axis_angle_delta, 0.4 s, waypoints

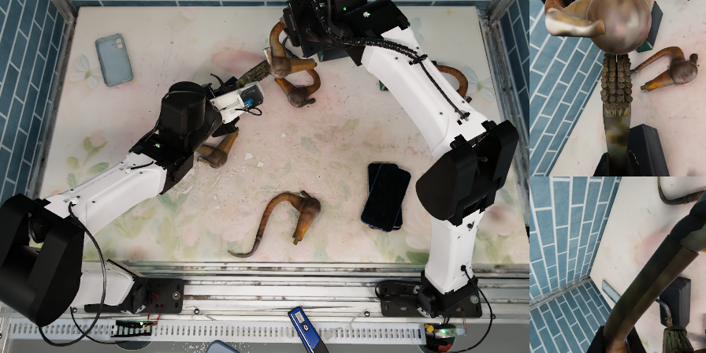R 499 -6 240, 58 47 -66, -57 -34 -75, 17. L 395 101 168, 82 -42 -40, -57 -47 -68, 14. Camera -30 22 843, 34 2 -94, 1 -100 -1

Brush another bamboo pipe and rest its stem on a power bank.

right position: -0.1 0.0 1.2; rotation: 0.31 -0.95 0.02 1.7; gripper: 0.0
left gripper: 0.0
